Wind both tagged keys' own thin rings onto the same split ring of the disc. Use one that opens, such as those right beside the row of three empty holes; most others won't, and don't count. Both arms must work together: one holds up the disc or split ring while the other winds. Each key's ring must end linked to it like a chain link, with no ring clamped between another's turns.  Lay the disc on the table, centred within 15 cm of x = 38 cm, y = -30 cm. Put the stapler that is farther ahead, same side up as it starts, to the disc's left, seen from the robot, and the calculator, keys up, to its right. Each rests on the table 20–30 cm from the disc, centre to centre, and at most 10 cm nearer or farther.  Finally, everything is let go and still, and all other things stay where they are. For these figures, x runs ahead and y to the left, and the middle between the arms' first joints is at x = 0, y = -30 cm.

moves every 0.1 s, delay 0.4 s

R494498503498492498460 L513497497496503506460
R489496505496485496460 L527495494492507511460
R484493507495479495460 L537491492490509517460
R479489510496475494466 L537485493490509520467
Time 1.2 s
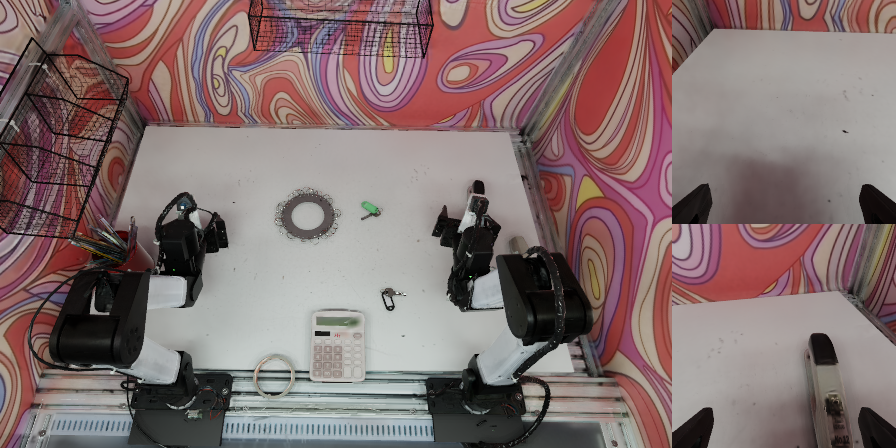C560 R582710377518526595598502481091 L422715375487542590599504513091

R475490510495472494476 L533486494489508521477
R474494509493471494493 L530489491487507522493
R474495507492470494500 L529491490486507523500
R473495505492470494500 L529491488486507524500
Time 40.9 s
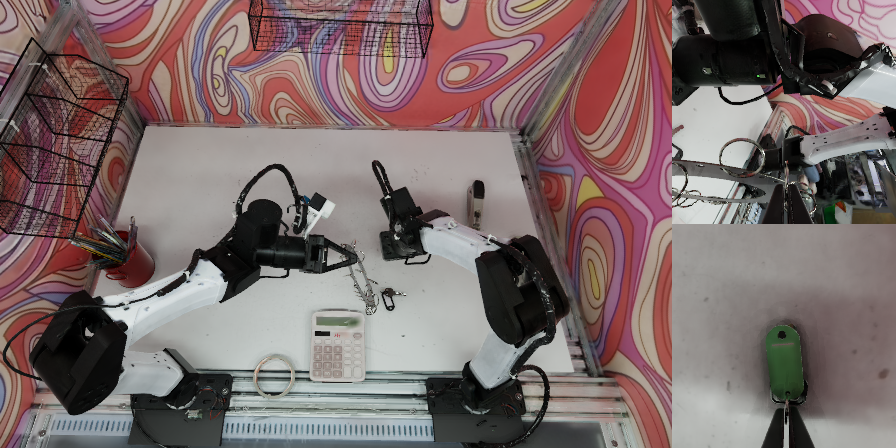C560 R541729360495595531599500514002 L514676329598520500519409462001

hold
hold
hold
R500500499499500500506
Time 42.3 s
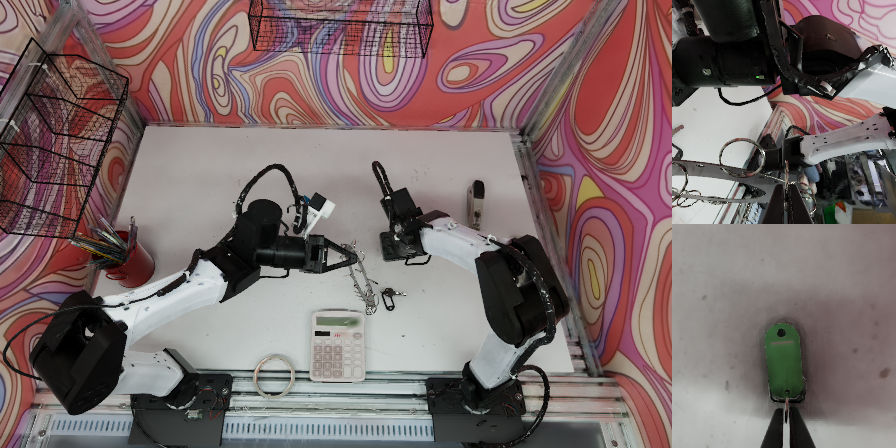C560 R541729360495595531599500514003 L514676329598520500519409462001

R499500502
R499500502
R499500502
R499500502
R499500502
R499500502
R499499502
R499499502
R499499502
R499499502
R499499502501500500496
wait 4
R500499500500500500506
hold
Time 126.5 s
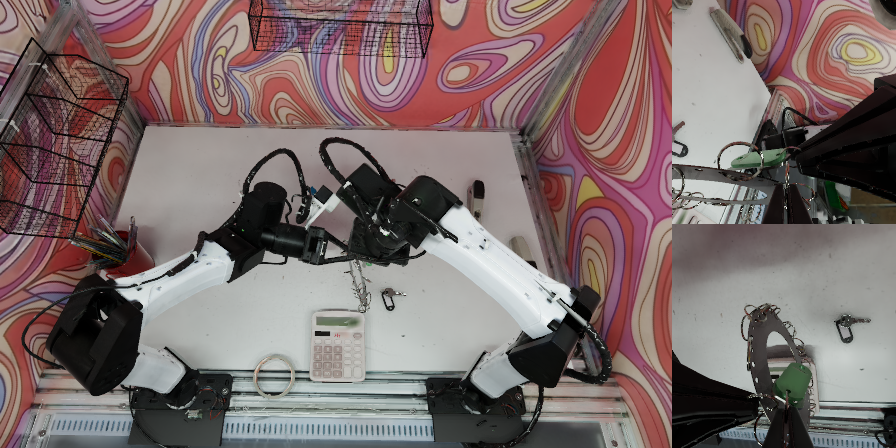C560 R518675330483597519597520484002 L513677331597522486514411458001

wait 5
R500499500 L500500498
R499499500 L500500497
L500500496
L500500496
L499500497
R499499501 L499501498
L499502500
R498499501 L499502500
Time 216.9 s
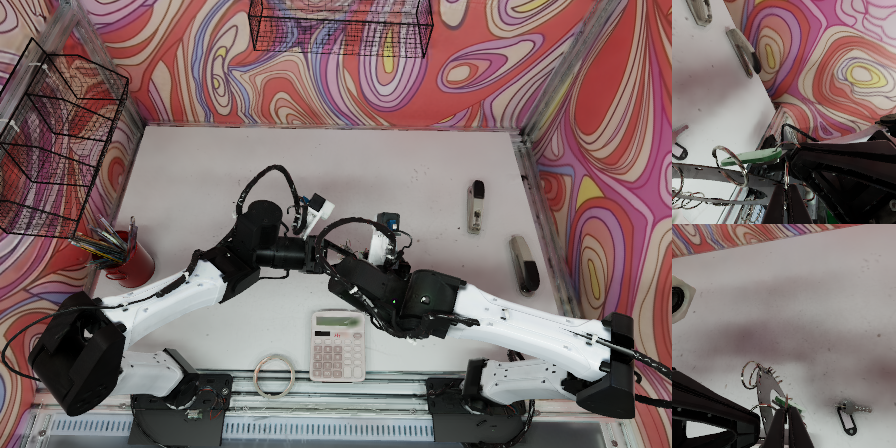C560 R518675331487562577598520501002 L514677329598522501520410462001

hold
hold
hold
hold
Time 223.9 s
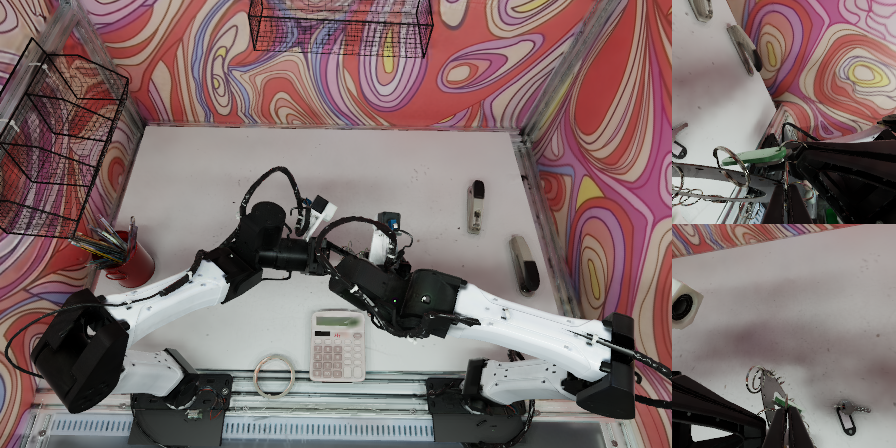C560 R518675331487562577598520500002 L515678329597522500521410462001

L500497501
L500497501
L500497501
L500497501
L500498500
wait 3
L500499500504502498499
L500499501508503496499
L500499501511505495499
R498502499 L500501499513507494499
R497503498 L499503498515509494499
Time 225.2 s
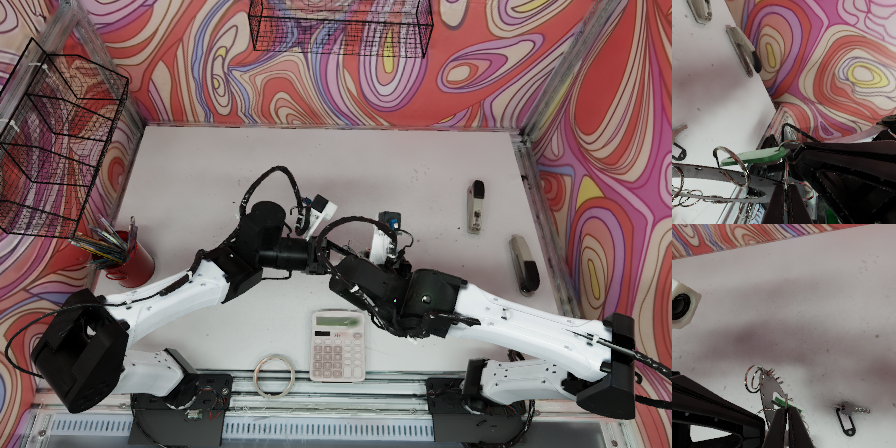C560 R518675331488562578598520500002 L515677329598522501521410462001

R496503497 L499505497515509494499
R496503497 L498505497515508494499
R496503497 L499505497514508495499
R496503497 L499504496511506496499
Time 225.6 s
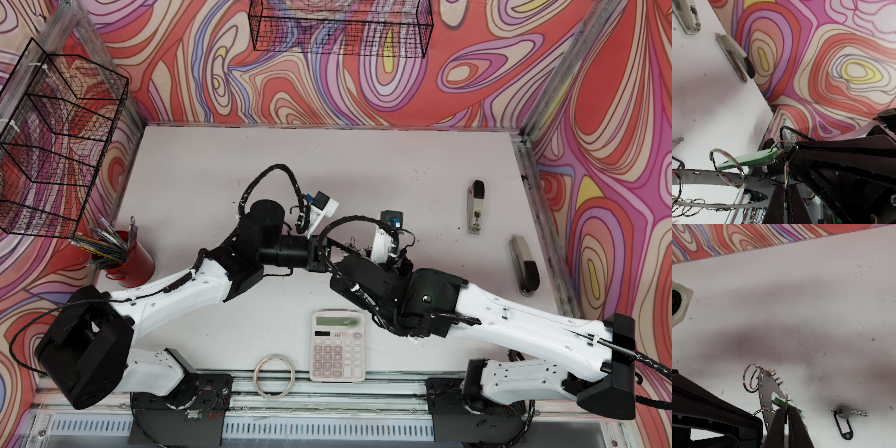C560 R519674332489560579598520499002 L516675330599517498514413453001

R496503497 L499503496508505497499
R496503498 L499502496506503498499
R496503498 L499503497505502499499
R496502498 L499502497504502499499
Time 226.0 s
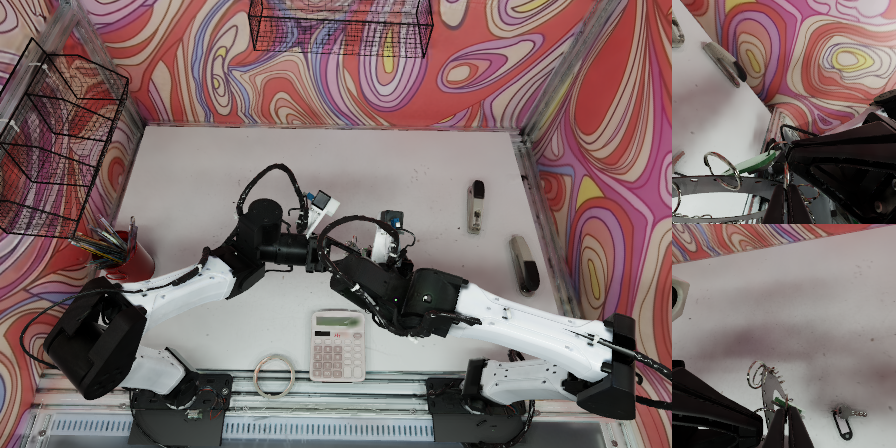C560 R519674332489560579598519498002 L516676330599512493506418443001

R497502498 L499502497503502499499
R497502498 L499502497503501499499
R497502498 L499502497503501499499
R498501499 L499501498
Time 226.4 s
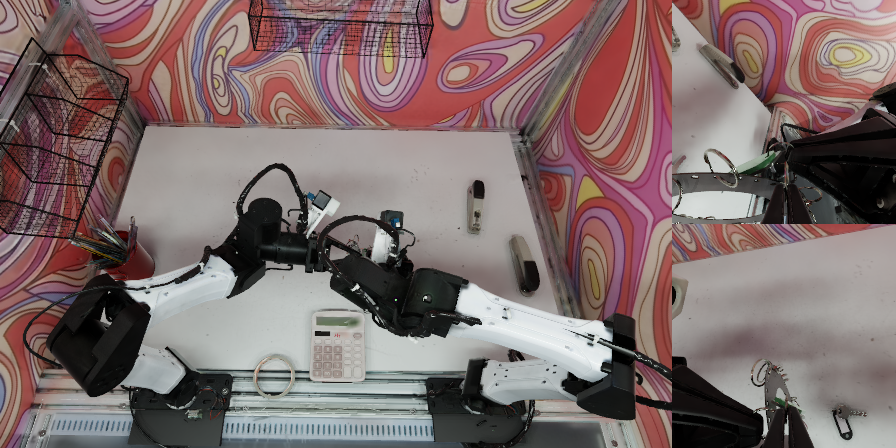C560 R519674332489561579598519499002 L516676330599512493505419441001

R498501499
hold
hold
hold
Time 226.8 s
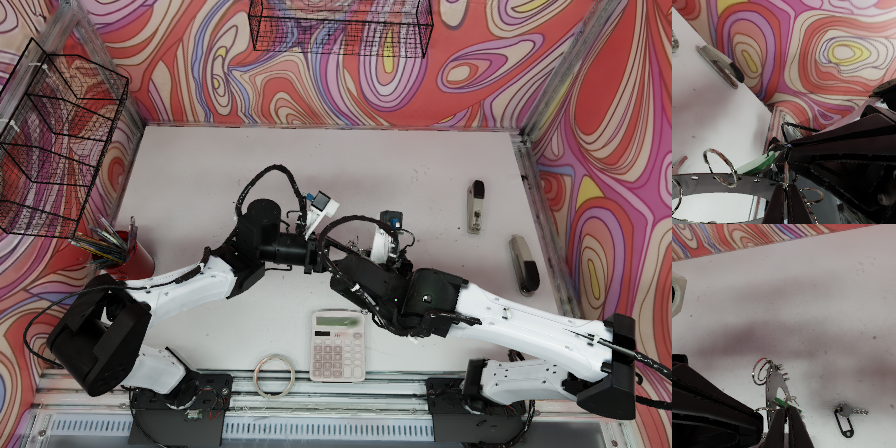C560 R519674332488561578598520499002 L515676330599511492504421439001

hold
L500501500
R499500500 L500501501
R499499499 L501501501
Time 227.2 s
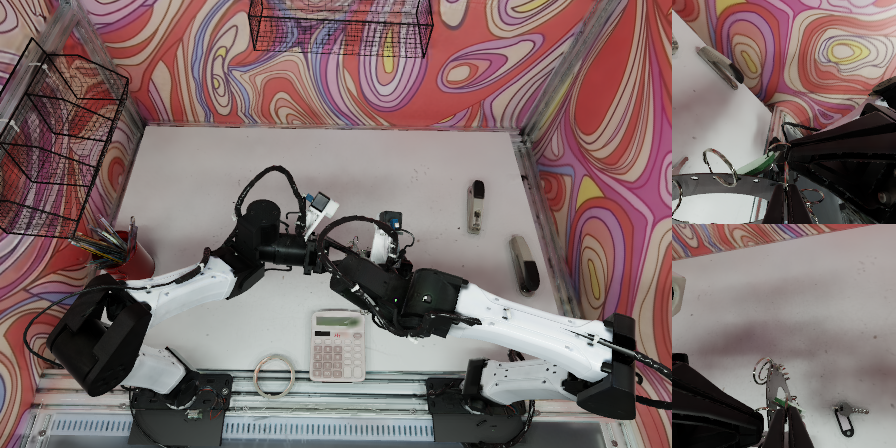C560 R519675331488562578598520500002 L515676330599511492503421438001

R499499499 L501501502
R499498499 L501502503
R499498498 L501502503
R499498498 L501502504
R499498498 L501502505
R499497499 L501502506
R499496499 L501502506
R499495499 L501502507
R498494499 L500502508
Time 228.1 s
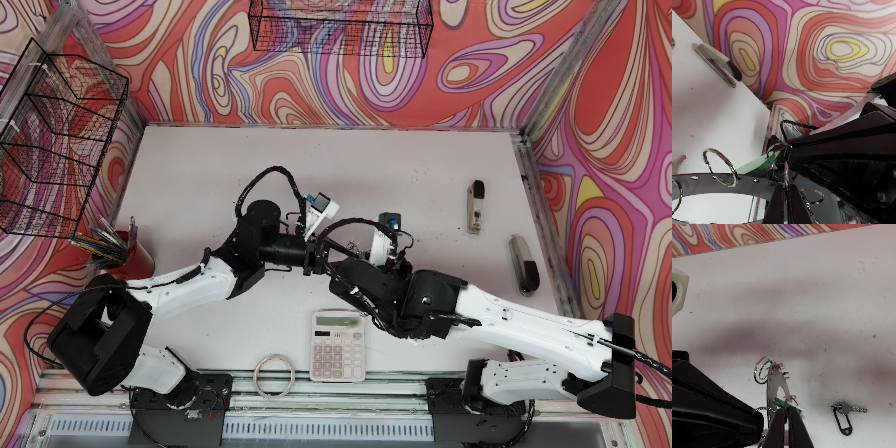C560 R519675331488562578598518500002 L515677329599511490502421439001

R498494499 L500502509
R498493500 L500503509
R498493500 L501503509
R498493500 L501503509500497500499
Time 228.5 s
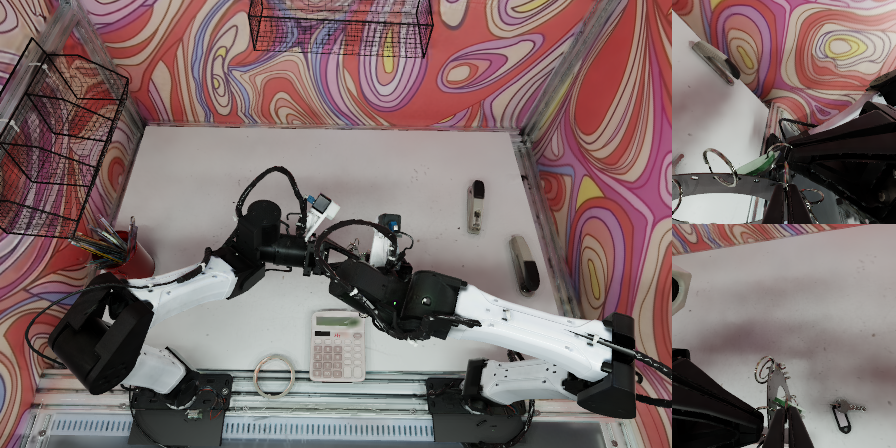C560 R519675330488562578598518500002 L515677329599510489502421439001

R498493500 L501503509500497500499
R498493501501501502500 L501502509500496501499
R497493501501501502500 L500502509499496501499
R497493501501501503500 L500503509499496501499
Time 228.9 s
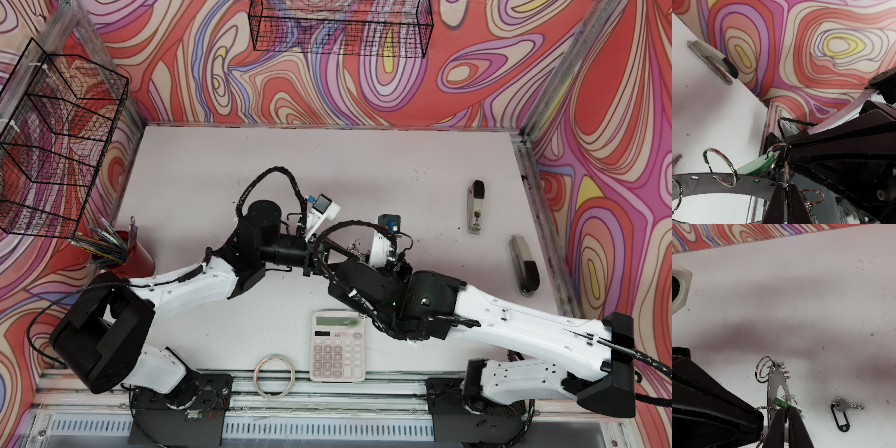C560 R519675330489562577598517500002 L515677328599510488500421439001

R497493501502501503500 L500502509499496501499
R497493500501501503500 L500503509499496501499
R497493501501501503500 L500503509499496501499
R497493501501501503500 L500503509499496501499
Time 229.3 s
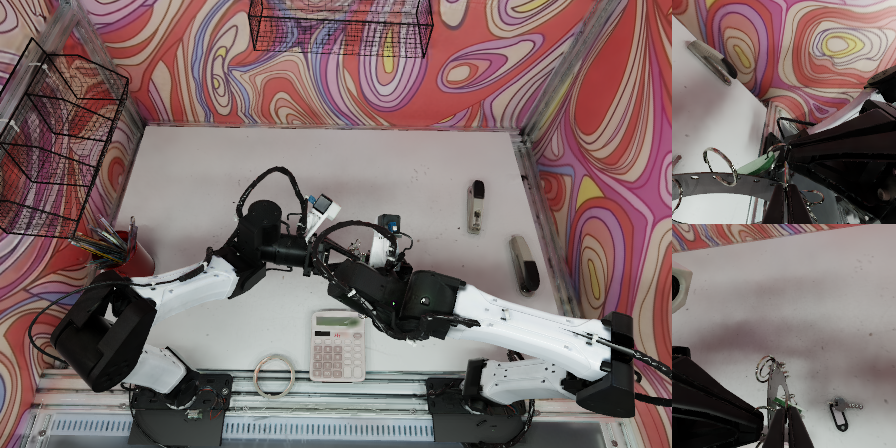C560 R519675330490563577599517500002 L515677328599510488500421438001

R497493501501501503500 L500503509499496501499
R497493501501501503500 L500503509499496501499
R498493501501501503500 L500503509499496501499
R498492500501501504500 L500503509499496501499
R498491499501501503500 L500502509499496501499
R498490498501501503500 L500503508499496501499
R499489497501501503500 L501503508499496501499
R499489497502501503500 L500503509499495502499
R499488498502501504500 L500505509498495502499
R502488502503503503500 L500506507497497503499
R502488502503502503500 L500506506497497503499
R502488502503502502500 L500506506497497502499
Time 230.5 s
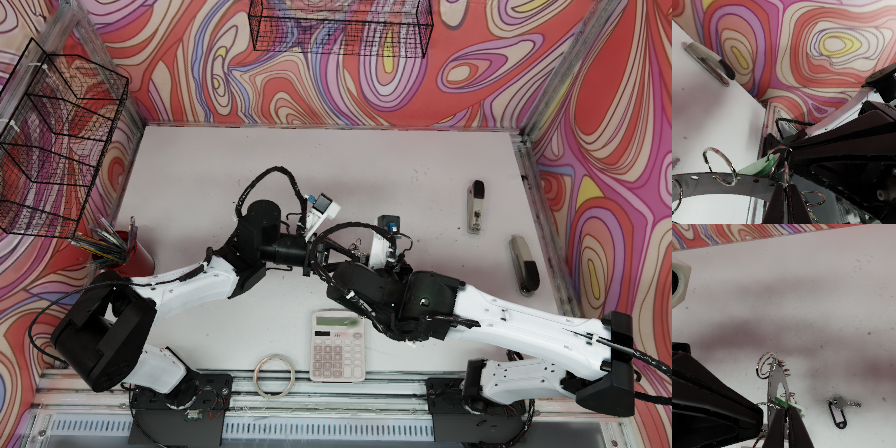C560 R519675329489563577599516501002 L515676328599508488499422437001

R502488503503502502500 L500506506497497502499
R502488503503502502500 L500506506497497502499
R502489503503502502500 L500505505497497502499
R501489503503502502500 L500505505497497502499
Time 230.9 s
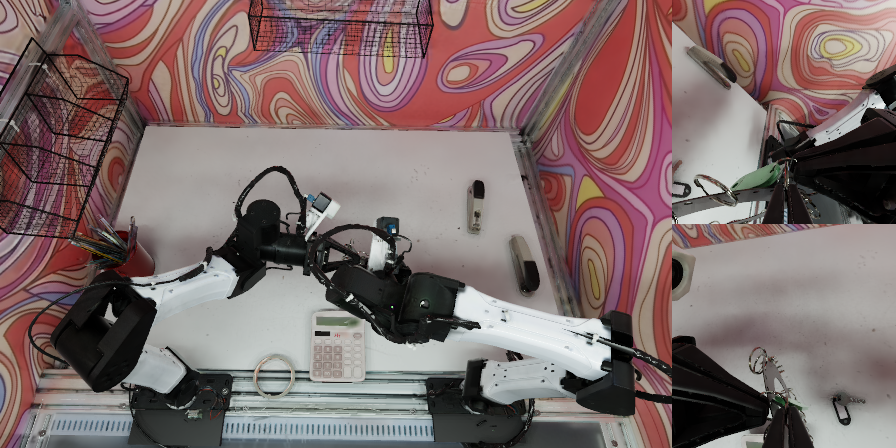C560 R518675328488563576598518500002 L515676329599508488499422437001

R501491502502501502500 L500506504497498502499
R501492502502501502500 L500507504497498503499
R500494502 L499509503496498503499
R500495501 L499510503496498503499
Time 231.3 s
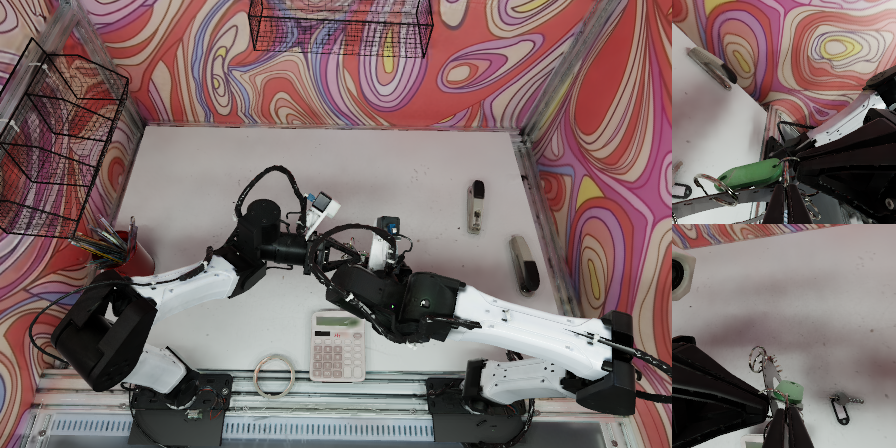C560 R518674328489563577598517500002 L516675329599508489499423436001

R500496501 L499510503496498503499
R500496501 L499509502497498503499
R499496501 L499510502497498503499
R499496501 L499510502497498503499
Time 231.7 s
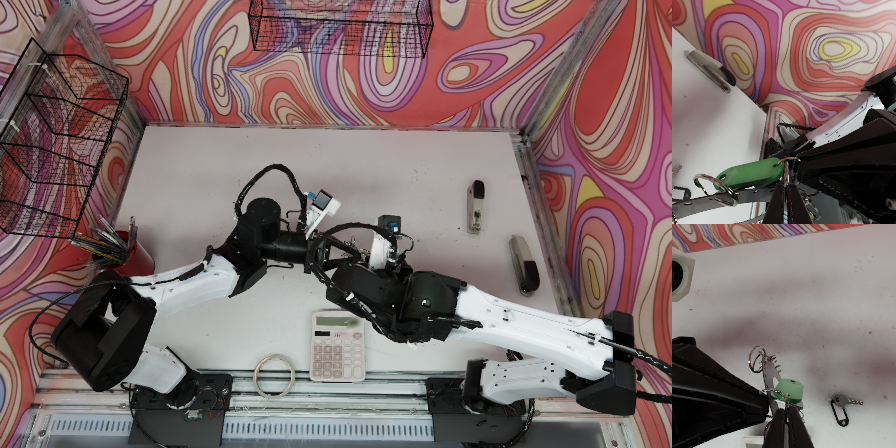C560 R519673328489562577598518500002 L516675330599507489498423436001

R499496501 L499510502497498503499
R499496501 L499509502497498503499
R500496501 L499509502497498503499
R499496501 L499510502497498503499
R499497501 L499510503497498503499
R499497501 L499510502497498503499
R499497501 L499510502496498503499
R499497501 L499510502496498503499
R499497501 L499510502496498503499
R499498502 L499510502496498503499
R499500502 L499509501496498503499
R499501503 L499508501496498503499
R498502504 L499508500496498503499
R499503505 L499508499496498503499
R499505505 L498507498496498503499
R500505505 L497507497496499503499
R501506504 L497507496496499503499
R502507504 L497508494496500503499
R502509505 L496509493496500503499
R502510506 L497510492495501504499
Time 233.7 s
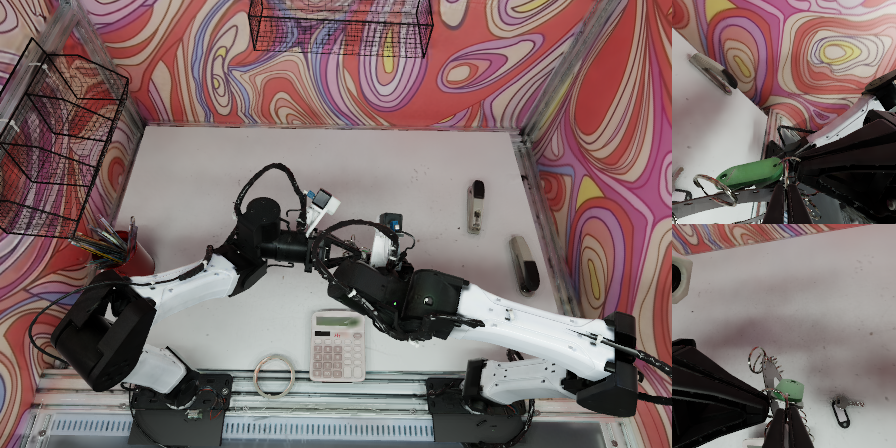C560 R519672329489562577598519499002 L516674330599507490499423436001

R502510506 L497510490495501504499
R502511505 L498511489495502504499
R501510504 L498511488495503503499
R502511503 L498511488495504503499
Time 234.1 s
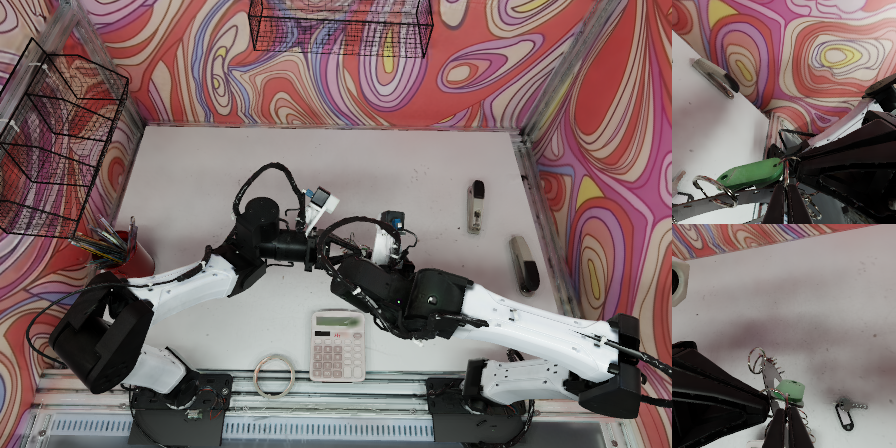C560 R519671330487562578598521500002 L516673331599507493501424435001

R502511503 L498511488495504503499
R502511503 L498511488495504503499
R502511503 L498511488495504503499
R502510502 L498510489496504503499
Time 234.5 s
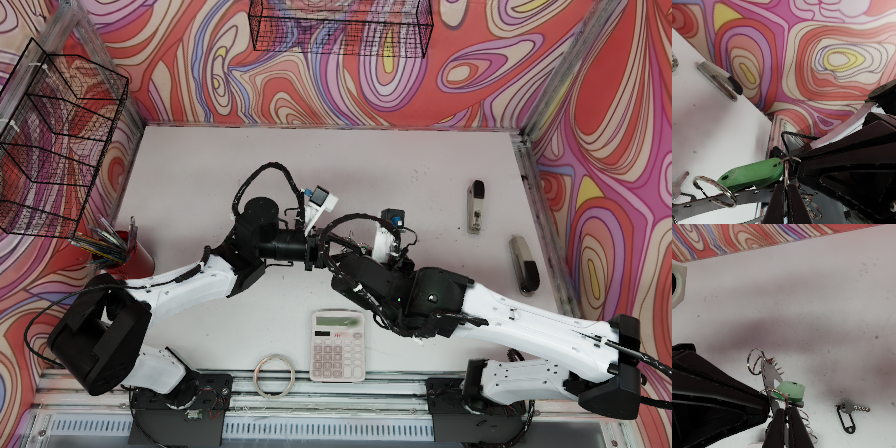C560 R518671330486561578598522500002 L516673332600507495502424435001

R502507502 L498508489497504502499
R503503503 L499504490498504501499
R503501503 L499502491499504500499
R504500504502502498500 L500501492499504500499
R504500504502502498500 L500501493500504500499
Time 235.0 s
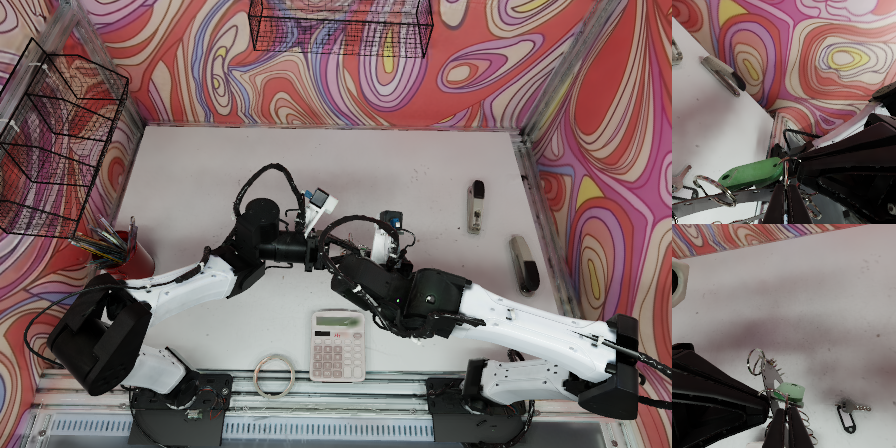C560 R518673330486562577598521501002 L515675332599510495504422438001

R504500504502502498500 L500501493500503500499
R504499503502502499500 L500500494500503500499
R503499503502502499500 L500500494500503500499
R503498502 L501499494500503499499
R503498502 L501499495500503499499
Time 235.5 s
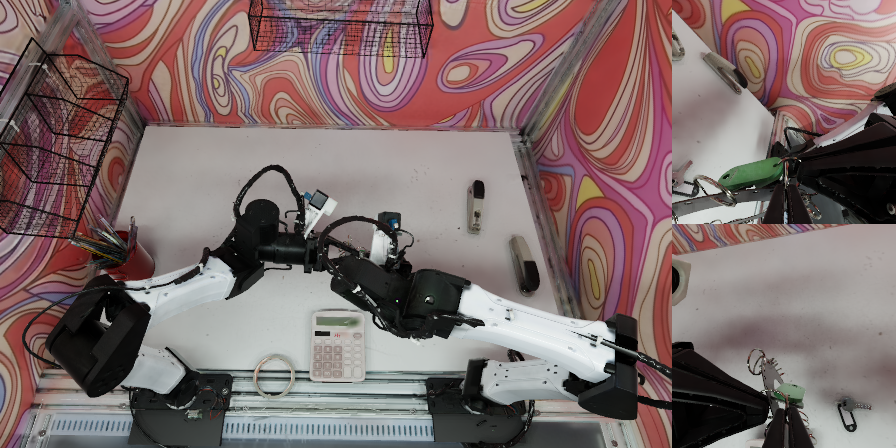C560 R518674330485563576598521502002 L515676331599511495505421438001

R503498502 L501499495
R502501500 L501495499
R506507496496499495500 L501488507505498497499
R508510494495499494500 L501485509506498495499
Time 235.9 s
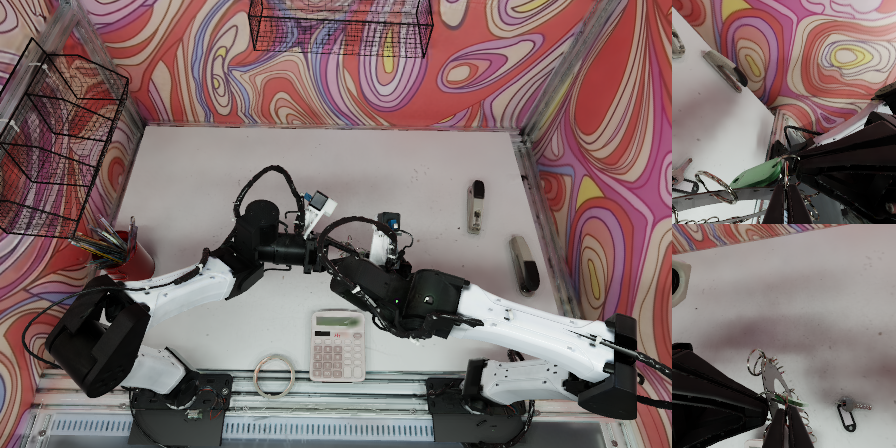C560 R518674331486562577598520501002 L515677330599511494505421439001

R507510494495499494500 L501485509506498495499
R506510494495498494500 L502485508506498496499
R505509495496499495500 L502487507505498496499
R503507496497499497500 L501490506504498497499
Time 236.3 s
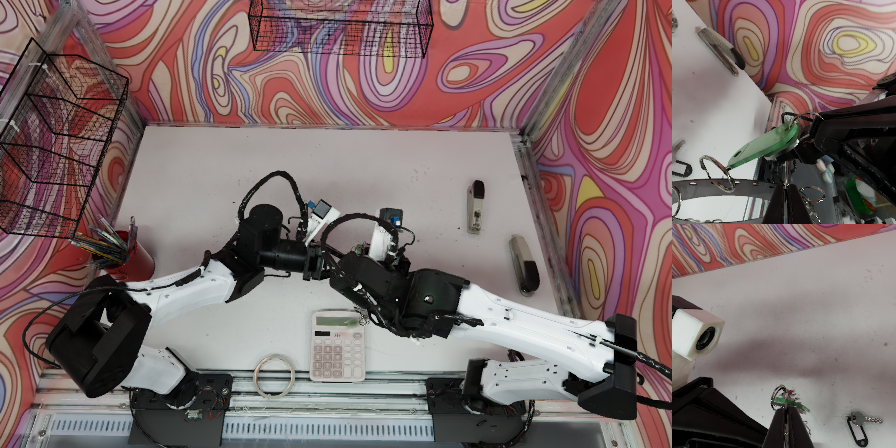C560 R517671333485557581597525500002 L515680327598514489506418443001

R501504497498499498500 L500493505503498498499
R500502499 L500497504
L500499504
L500500503
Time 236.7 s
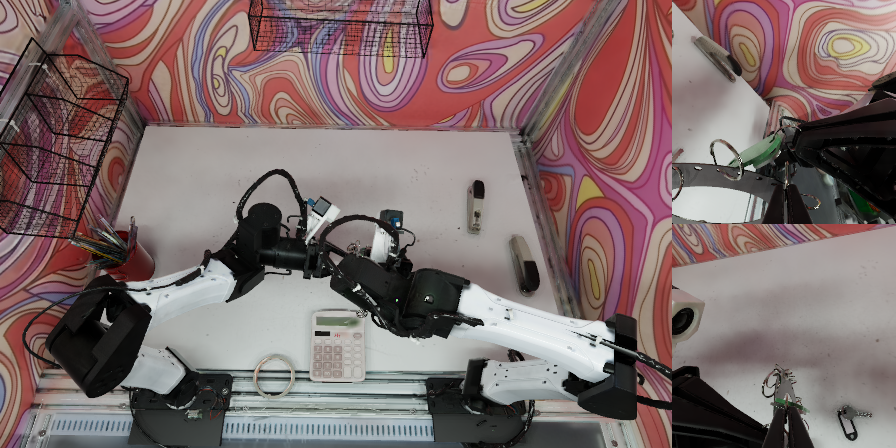C560 R519673331488561579598520500002 L515677328599511490502421439001

L499500502
hold
hold
hold
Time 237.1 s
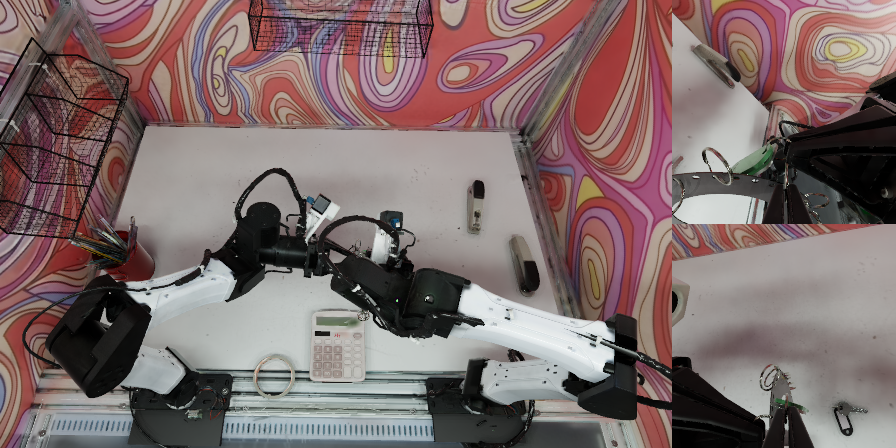C560 R519674331488562578598520500002 L515676329599510491503421438001

hold
hold
hold
hold
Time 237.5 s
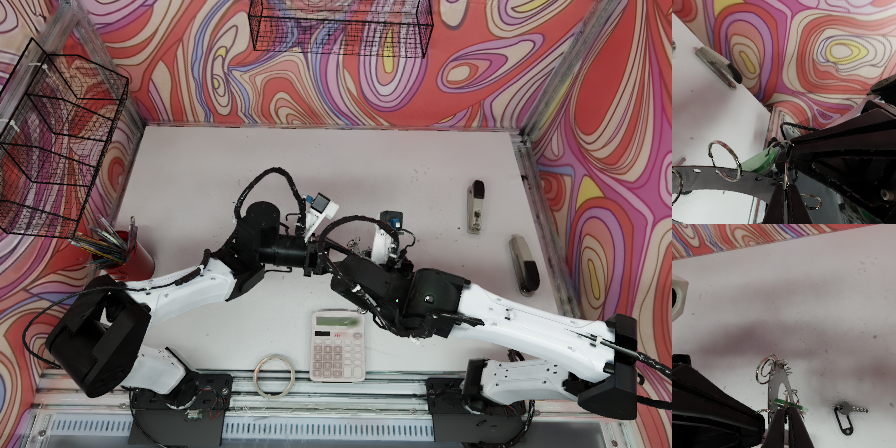C560 R519674331488562578598520500002 L515676329599510492503421438001

hold
hold
hold
hold
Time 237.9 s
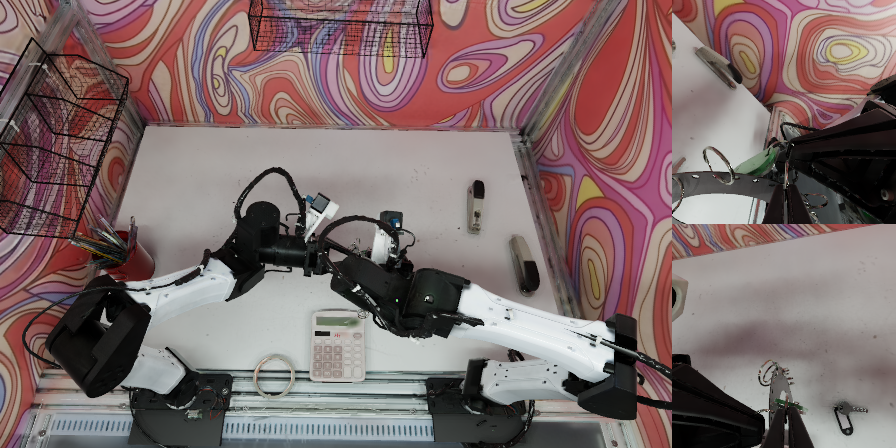C560 R519674331488562578598520500002 L515676329599510492503421438001

hold
hold
hold
hold
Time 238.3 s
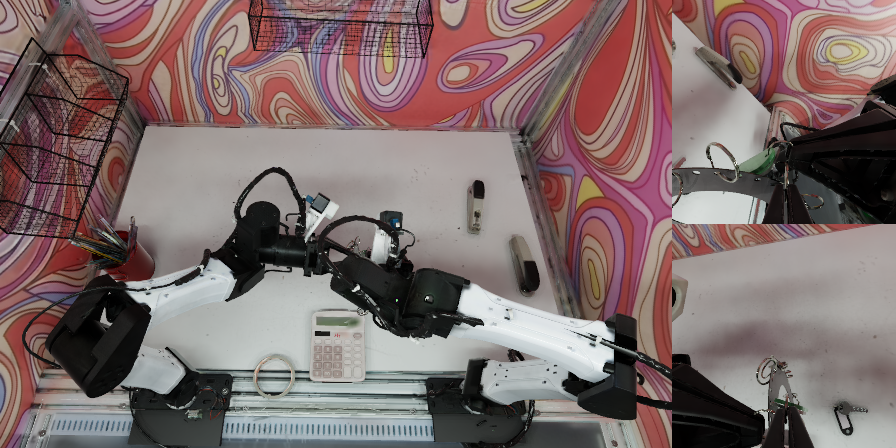C560 R519674331488562578598520500002 L515676329599510492503421438001

hold
hold
hold
hold
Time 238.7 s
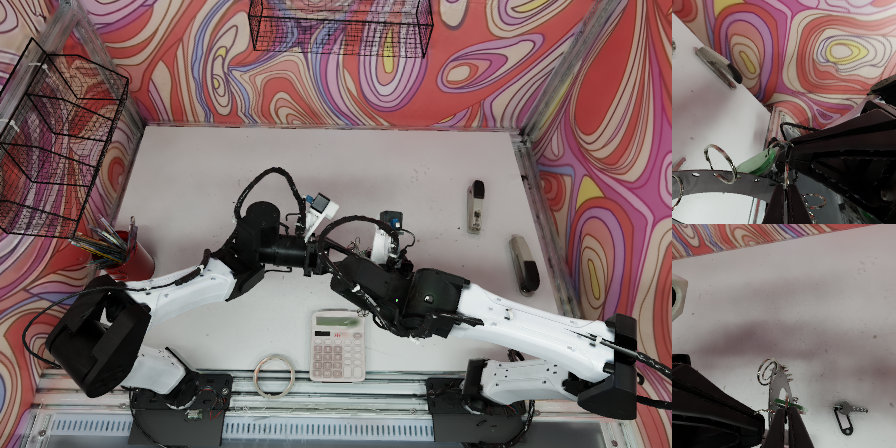C560 R519674331488562578598520500002 L515676329599510492503421438001

hold
hold
hold
hold
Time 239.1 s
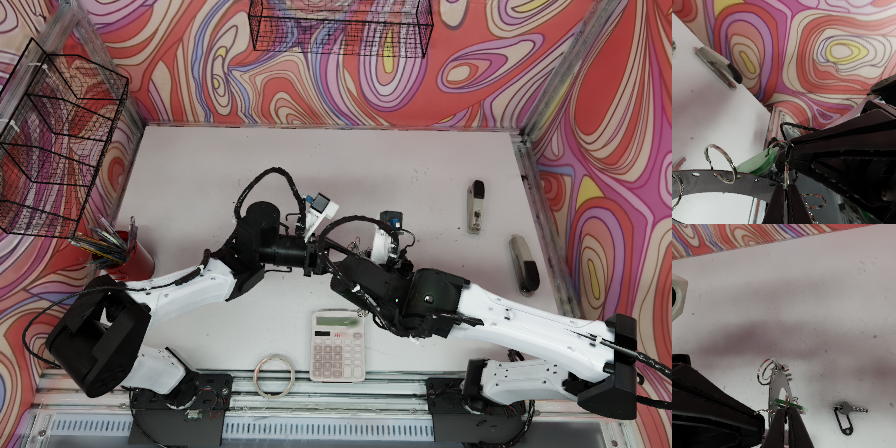C560 R519674331488562578598520500002 L515676329599510492503421438001

hold
hold
hold
hold
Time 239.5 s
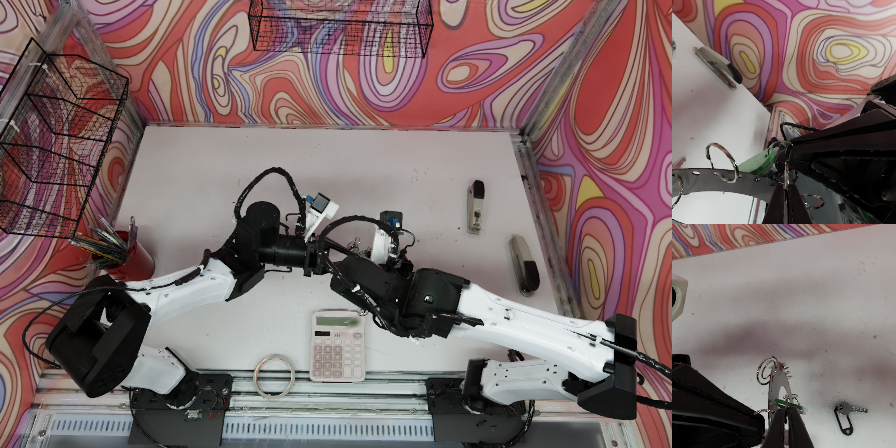C560 R519674331488562578598520500002 L515676329599510492503421438001

hold
hold
hold
hold
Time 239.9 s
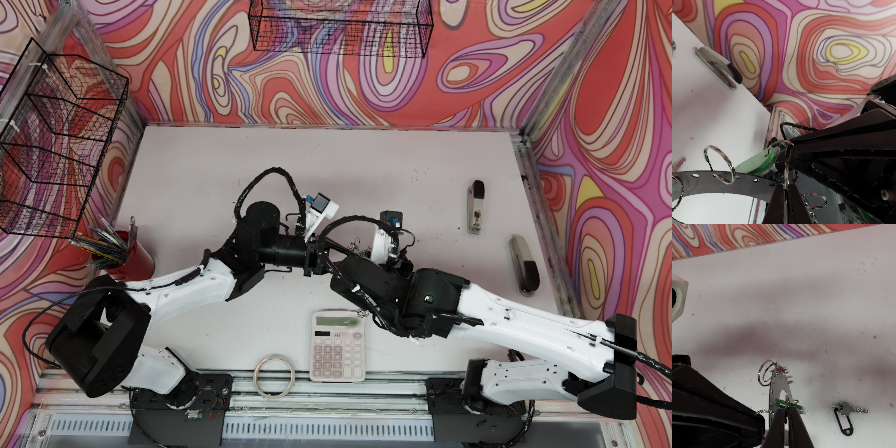C560 R519674331488562578598520500002 L515676329599510492503421438001

hold
hold
hold
hold
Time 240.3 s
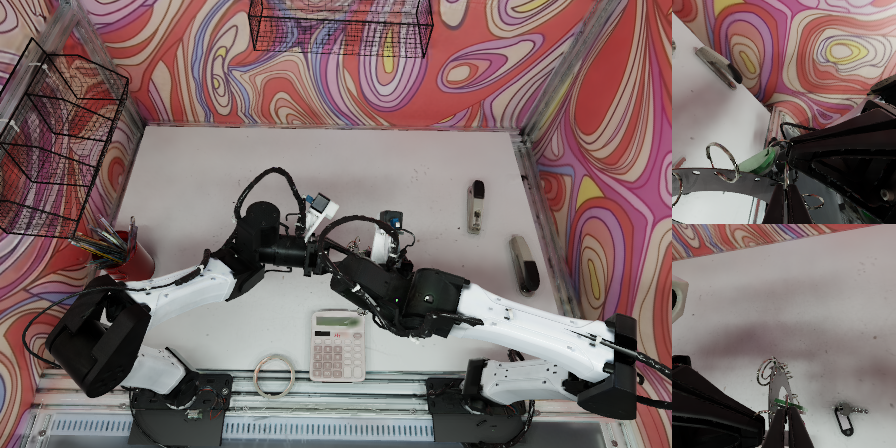C560 R519674331488561578598520500002 L515676329599510492503421438001

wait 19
L501500501
hold
L501501502
L502501502
L502501503
L503501503
L504501503
L504501503
L504501503
L504501503
L504501504
L504501504
L503500503
R498500499 L502500503
R498500499 L501500503
R498500499 L500500503
R498500498 L500500502
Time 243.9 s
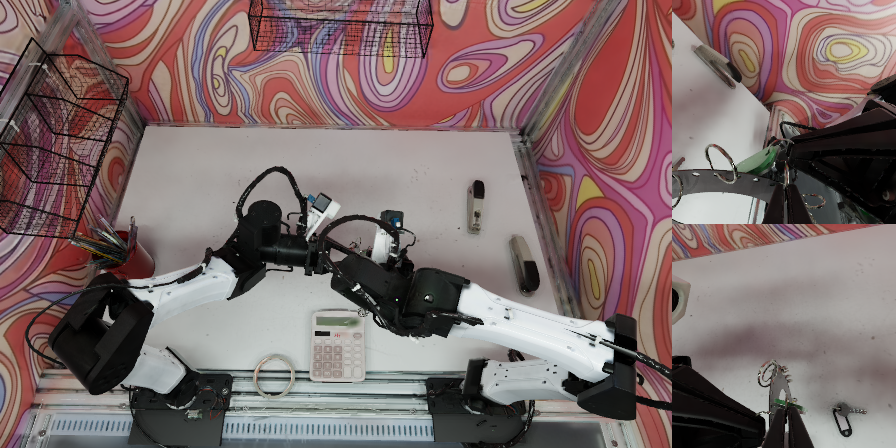C560 R519674331489561578598519499002 L516676329599510491502421439001

R497500498
R497500498
R498500499
R498500499
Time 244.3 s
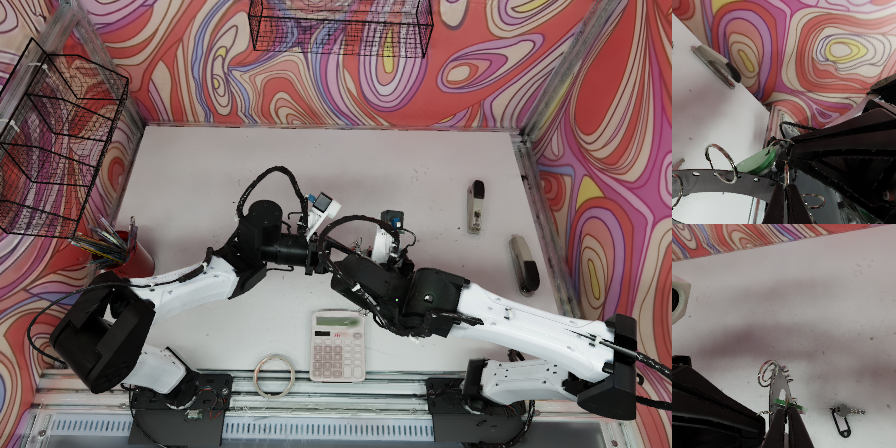C560 R520674332489561578598519499002 L516676329599510491502421439001

R498500499
R498500499
R498500499
R498500499 L499500501
L498500501
L497500501
L497499500
L497499499
L496499499
L495499499
L496499499
L496499499
L496499499
L496499499
L496500499
L497501498
L498501497
L499501497
L499501497
R502500501 L500501498
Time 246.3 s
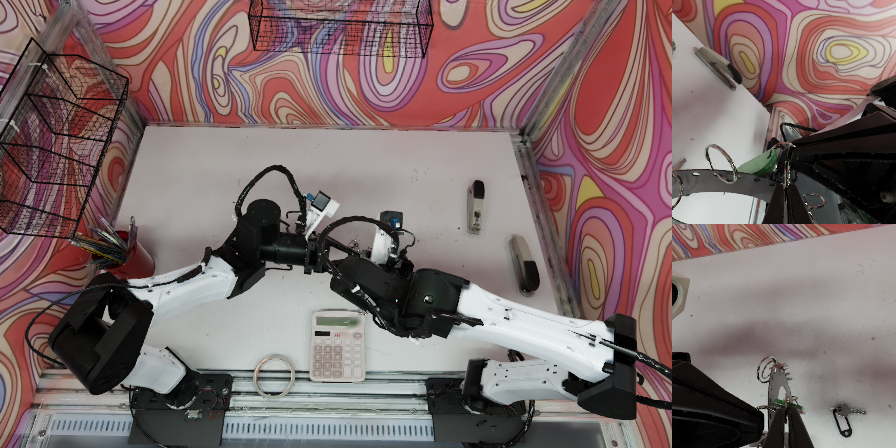C560 R519674331488561578598519500002 L515676330599510492503421439001

R502500501 L500501498
R502500501
R502500501
R502500501
